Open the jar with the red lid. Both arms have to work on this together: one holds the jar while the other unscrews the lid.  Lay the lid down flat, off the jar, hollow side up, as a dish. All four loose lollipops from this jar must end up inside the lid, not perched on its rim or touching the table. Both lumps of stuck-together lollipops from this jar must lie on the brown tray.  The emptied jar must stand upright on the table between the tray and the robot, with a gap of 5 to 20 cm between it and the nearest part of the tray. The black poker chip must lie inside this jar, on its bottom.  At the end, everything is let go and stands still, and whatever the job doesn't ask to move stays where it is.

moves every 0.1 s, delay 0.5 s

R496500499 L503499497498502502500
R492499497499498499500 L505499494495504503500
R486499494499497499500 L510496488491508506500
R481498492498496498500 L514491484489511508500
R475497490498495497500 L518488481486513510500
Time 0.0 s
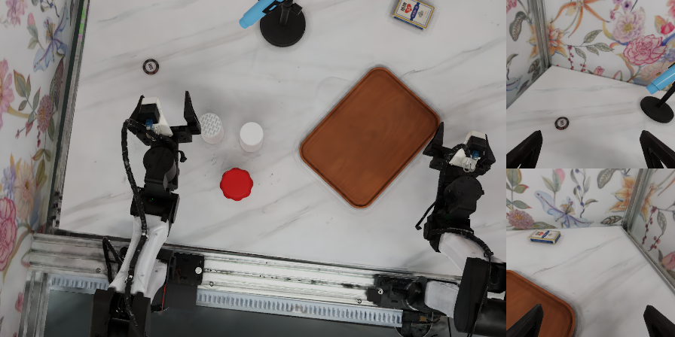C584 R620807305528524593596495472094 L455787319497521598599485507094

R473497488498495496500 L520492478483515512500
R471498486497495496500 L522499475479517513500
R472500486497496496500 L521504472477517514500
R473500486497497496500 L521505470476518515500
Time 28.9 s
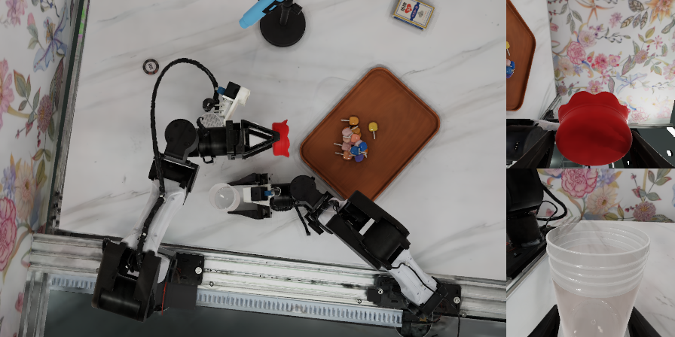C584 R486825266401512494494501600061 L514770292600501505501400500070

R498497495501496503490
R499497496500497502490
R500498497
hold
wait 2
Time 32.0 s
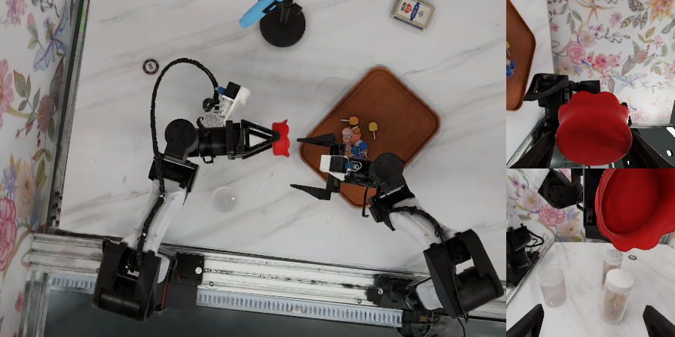C584 R524788286401505514514496599093 L514770292600501505501400500070

R505495500493492499500
R504500499494496499500
R504502499495498499500
R504500500496500499500
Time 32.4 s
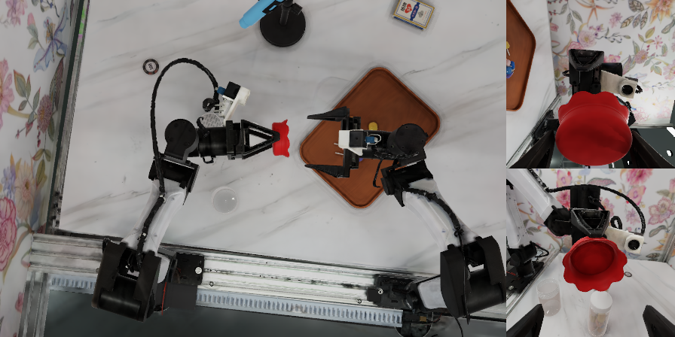C584 R527772293400500503503493600093 L514770292600501505501400500070

R503500501497501499500
R503500502497501499500
R503499502
R502497501
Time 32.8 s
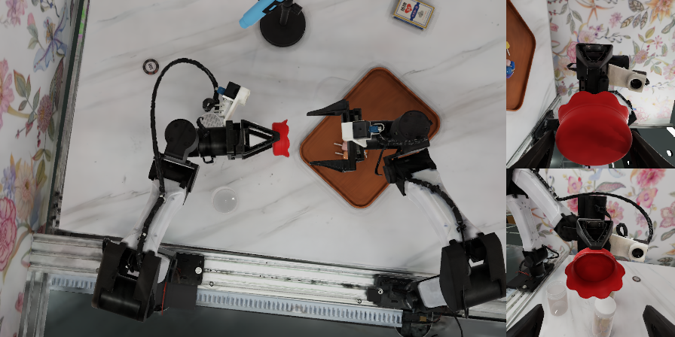C584 R528769294400500494494496600093 L514770292600501505501400500070

R501496500
R500496499
R500496499
R500496499
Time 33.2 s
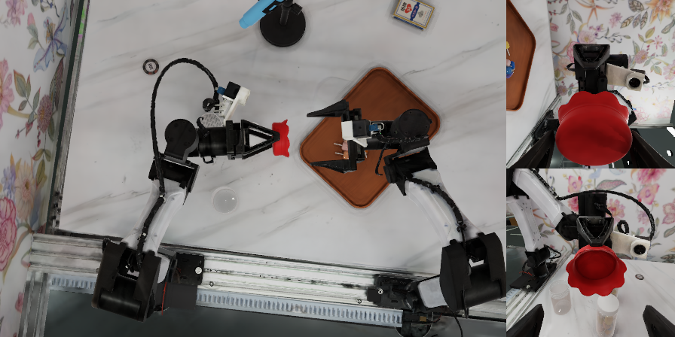C584 R528770294400501494494500600093 L514770292600501505501400500070

R500496499
R500496499
R500497499
R500497499
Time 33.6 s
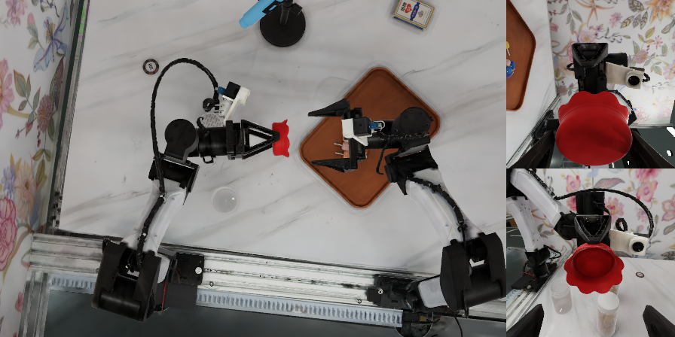C584 R529771294400501494494502600093 L514770292600501505501400500070

R500499500
hold
hold
hold
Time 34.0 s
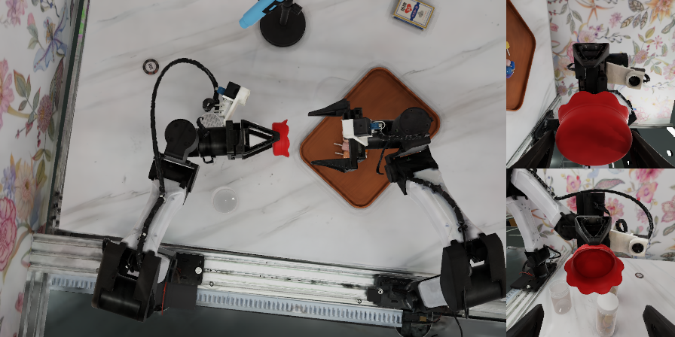C584 R529770294400501494494501600093 L514770292600501505501400500070

R493500500
R486499500
R474498500
R465499500
R462503501
R465509505496502500500
R473515508494504499500
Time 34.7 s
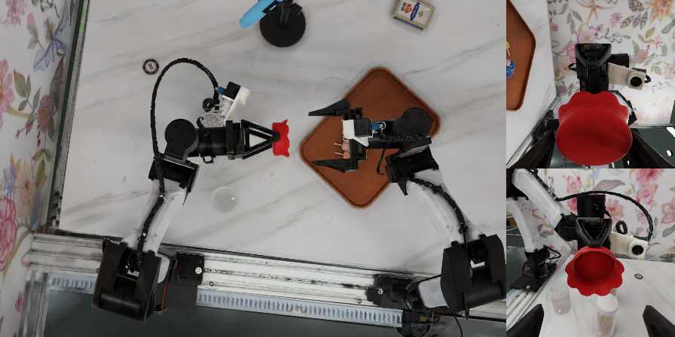C584 R529769294400501494494499600093 L514770292600501505501400500070

R478515508494504499500
R486511507495503499500
R491509507496503499500
R495509506497502499460
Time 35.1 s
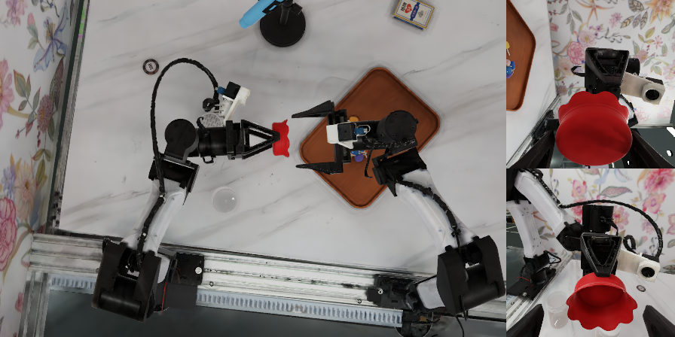C584 R519765292400500491491494599093 L514770292600501505501400500070

R495511505496502499460
R495512504496501499460
R495512503496500499460
R496511503496500499460
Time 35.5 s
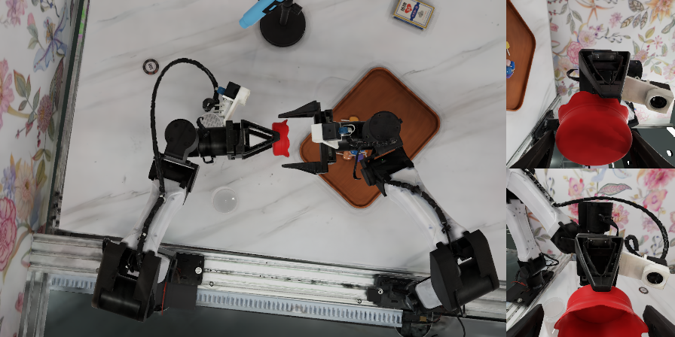C584 R514766292400500493493496600093 L514770292600501505501400500070

R496511502497501498460
R497510501497501498490 L502499499501500499519
R498510501497501498490 L501499500501500499519
R498509501497501498490 L501499500501500499517
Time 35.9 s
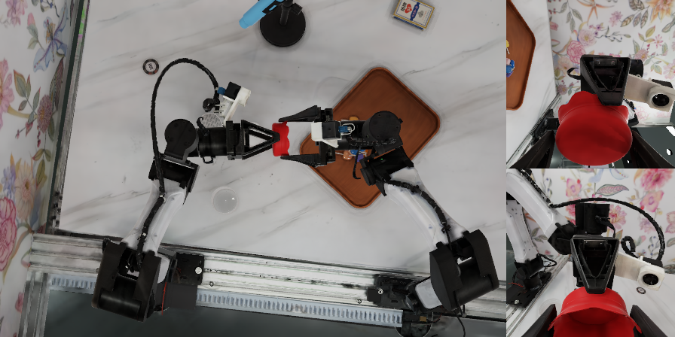C584 R513766293400500494494496600068 L513770292600501504501400500070

R500504500
R501503499 L501501498
R501503499 L501501498
R509505499498500498490 L492501498502500501506
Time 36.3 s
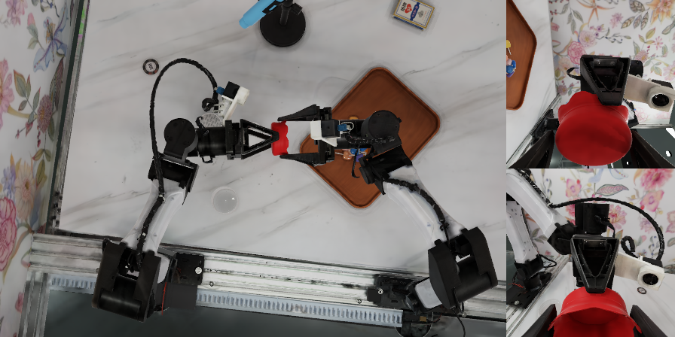C584 R513767294400500494494498600068 L513770293600501505501400500079

R518506499497501497490 L483500499502499501506
R526509498496503493490 L477499503503497504500
R533510496495504491490 L473498508504494506500
R538511496494505489490 L476495513507491509500
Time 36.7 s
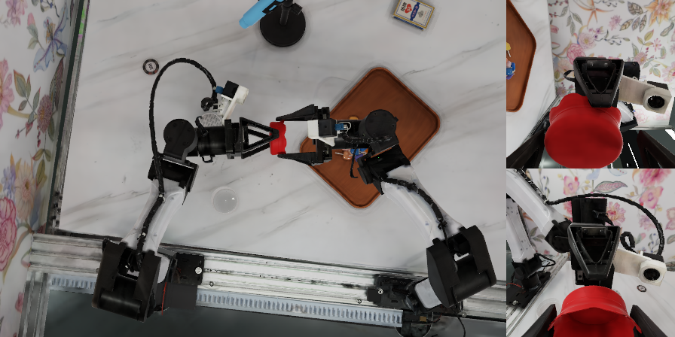C584 R512768294400500495495498600068 L513769293600501506500400501088

R536507495497504489490 L484498515506491511500
R532502491499503489490 L487507521503488515500
R532499491500504489490 L486513526502484517500
R534496494501505489490 L481518531501482521500
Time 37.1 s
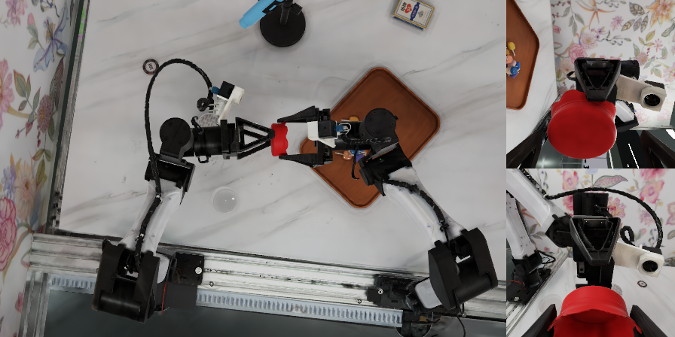C584 R514771294400505496496501600068 L510770294600502508502400500094

R535495495502505489490 L477521532501483523500
R538496496502506488490 L471527532498486526500
R540499495501506486490 L467536531495489528500
R543500495500507485490 L464547526490494528500
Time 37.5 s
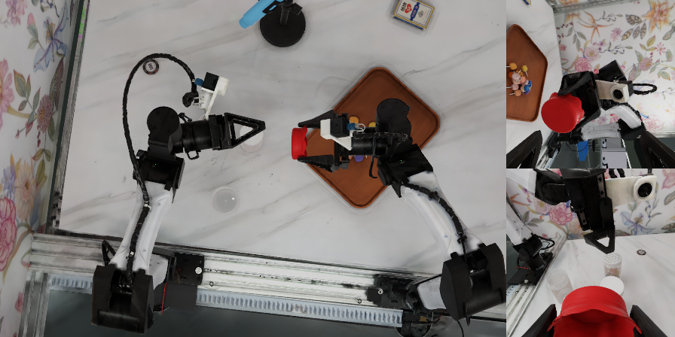C584 R525779293402519501504513599068 L505765299598508518511401488094

R545501494499507484490 L464551519487497527500
R535497494501505487490 L471544508487500521500
R535497495501505487490 L472541504487501521500
R536497496501505486490 L470539505487502521500
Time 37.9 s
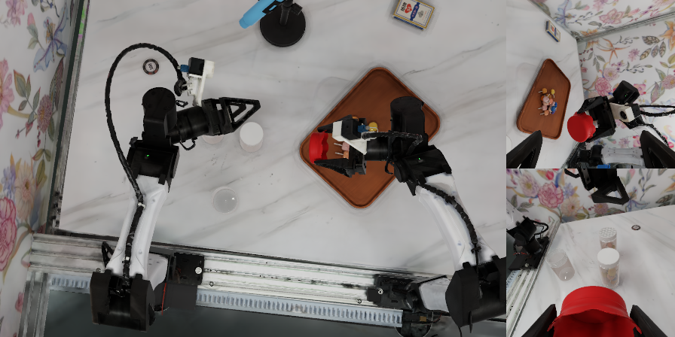C584 R535784292406534506512518598068 L499765310591524535531406483094

R534494498502505488490 L471534506488502519500
R537495499501506488490 L468537506487502520500
R538498498501507487490 L467539504486502521500
R534496500501507488490 L471534502487502519500
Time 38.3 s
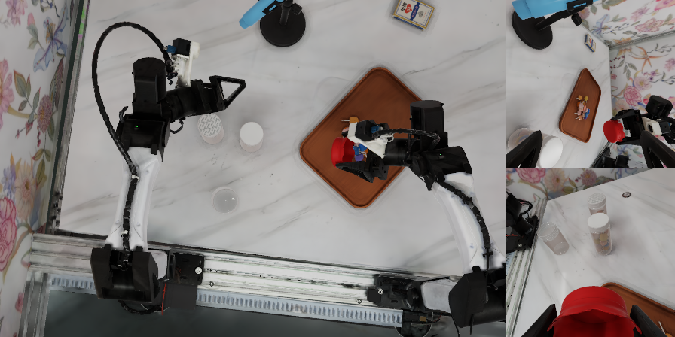C584 R548790290415551509523522595068 L490775320581545538552415490094

R536497500501507487490 L469535502486502520500
R537498501501507486490 L467536502485502521500
R534496502502507487490 L469533501486501518500
R537498502501507486490 L466535501485501519500
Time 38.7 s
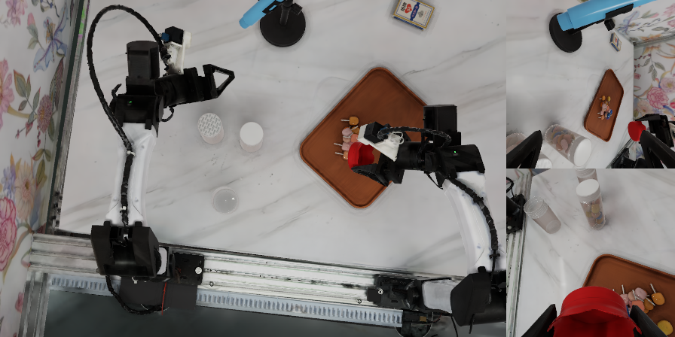C584 R558794289424565510531522592068 L483782327571560536566426493094

R539499502501508485490 L464537500484501520500
R535497503502507487490 L468531500485501518500
R537500503501508486490 L466534499484501519500
R539502503500508485490 L465535497483501520500
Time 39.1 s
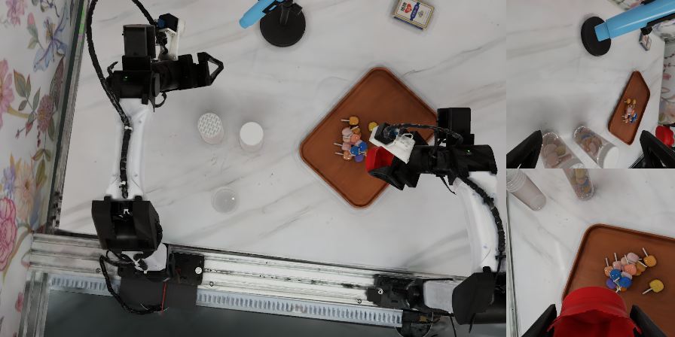C584 R569799287436576510540523589068 L475789334559574533579439496094

R536501504501508487490 L467532496484501518500
R539503504500508486490 L465534495483501519500
R541506504499509484490 L463535493482501520500
R536505504499508486490 L468530492484501517500
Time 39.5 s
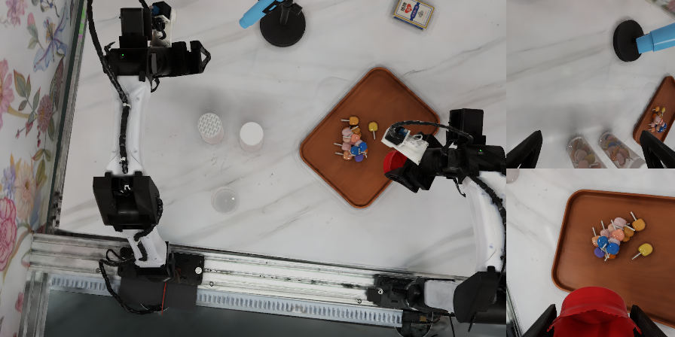C584 R580803286450586509549520585068 L466796341545585529589454499094

R539507504498509485490 L467532486483501516500
R542508503497510484490 L466532482482501515500
R537506503498509487490 L470527482483501512500
R538508504499510486490 L468530480482501512469
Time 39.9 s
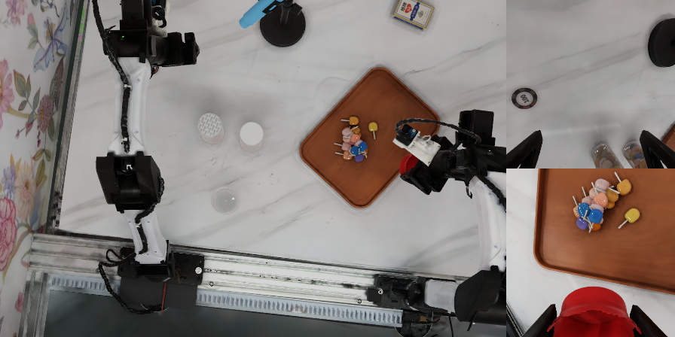C584 R591806284465593508557515581068 L458803347529593524595470501094

R540509504499510485490 L466533476481502512469
R537517505500510486490 L468531476482502511483
R532522505500509488490 L472528475482502510500
R522519506502507492490 L479520476484501507500
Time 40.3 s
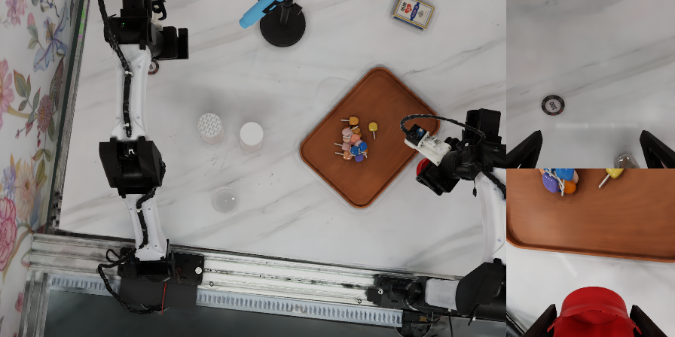C584 R601811283481598503564510576068 L451809351515597519599485502094

R514516508504505495490 L487513477486501504500
R510514510506505498490 L491510476488501502500
R507514510506504499490 L493509476488501501500
R506512510505504500490 L494510476488501501500
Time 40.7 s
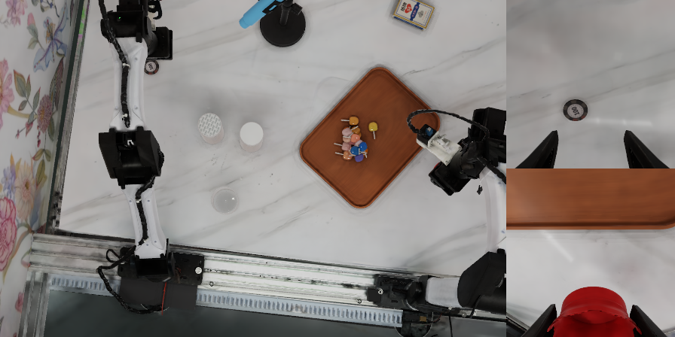C584 R612816282495600498569505572068 L443816351505599513600495502063

R505508510506504500490 L494510475487500501500
R505506510506504501490 L494510475487500500500
R504507509506504501490 L495509477488500500500
R504507509505504501490 L496508481490500500500
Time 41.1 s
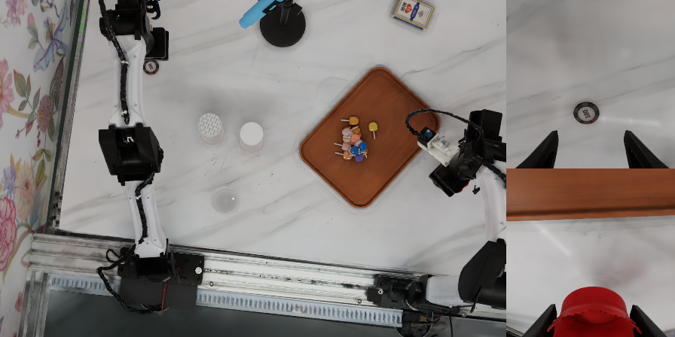C584 R615822281501600496571502571068 L440818351501599511600499501063

R503508508505504501490 L499505486493500500500
R503506508505504501490 L501501491496500500500
R503503507505504501490 L502499496
R503500508505504501490 L502499498
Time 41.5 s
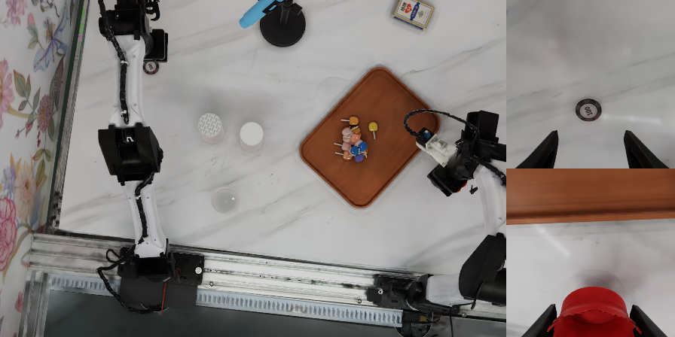C584 R615826282502600496571502571068 L440819349500600508600500500063

R503499508505504501490 L501499500
R503498507504503501490
R503499506504503501490
R502498505504503502490
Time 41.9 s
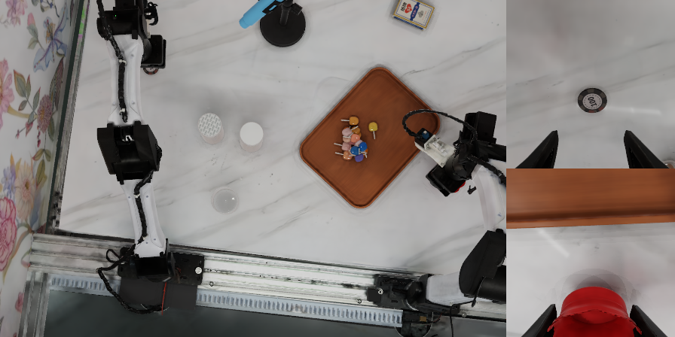C584 R615829282502600496571501570068 L438820345500600501600500501063

R501498504503502502490
R499498503502501502490
R498498502
R498498502
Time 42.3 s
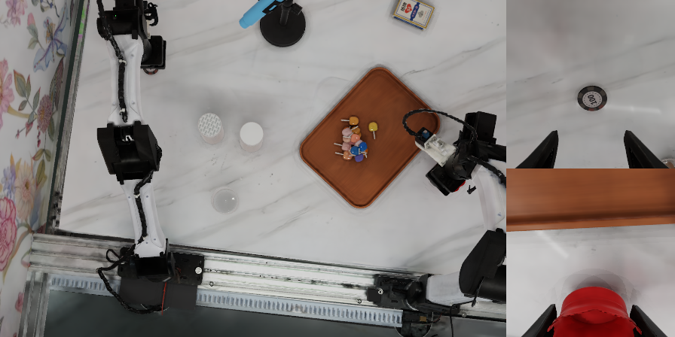C584 R616829282502600497572500570068 L439820345500600500600500501063

R499498501
R500498501
hold
hold
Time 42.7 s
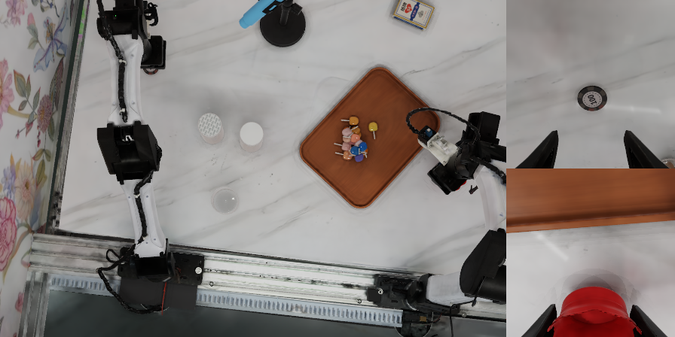C584 R617829283501600499573500568068 L439820345500600500600500501063

hold
hold
hold
hold
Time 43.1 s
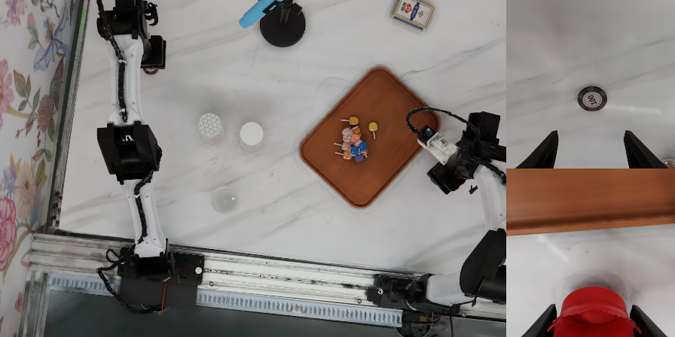C584 R616829283500600500573500568068 L439821345500600500600500501063

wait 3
R500499501501500499527 L501506501
R500499501501500499527 L501514502
R500490500500500499523 L501522503
R500482500 L500527505
R499470500 L500528507
R498462499 L500528508
R492465498499499500500 L500526507
R487473496 L500525505
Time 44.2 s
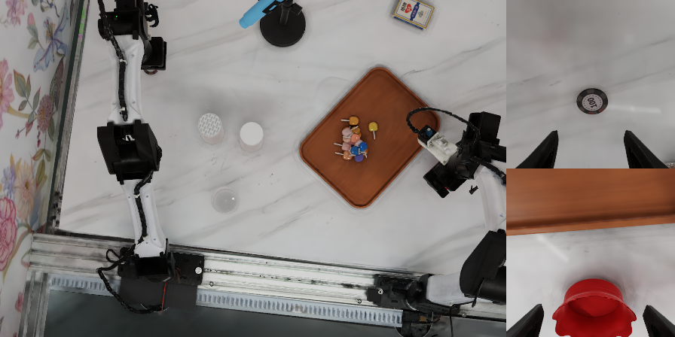C584 R616828284500600500573500568093 L439823345500600499600500501063

R474487499497499502500 L500521503
R463495504497498503500 L500516503
R456500509499497503500 L500512502
R455502512500498504500 L500511500
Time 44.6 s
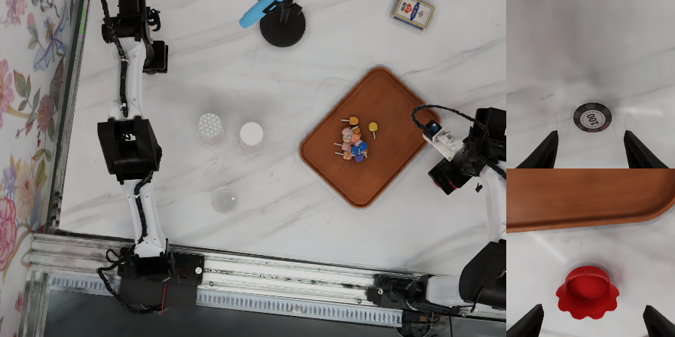C584 R617819286501600503573497568093 L438830345500600500600500501063

R457504514500499504500 L500511499
R457506516500500504460 L500511499
R456508518501500504460 L500510499
R456508517501499504462 L500507498
